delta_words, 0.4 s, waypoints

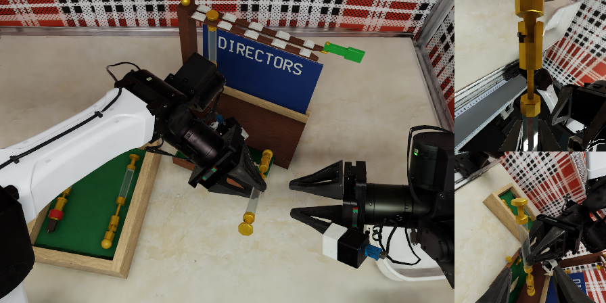R 119 515 198, -94 28 18, -12 -78 61, 42. L 59 557 234, 77 49 -42, 62 -74 27, 14. Camera 755, 2 88 47, 100 -3 0

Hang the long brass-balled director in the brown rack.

R left 19 up 6 near 5 tipaway 3 ccw 3 tipleft 1 close 1 L right 9 up 20 near 4 tipnear 1 cw 1 tipright 4 close 14
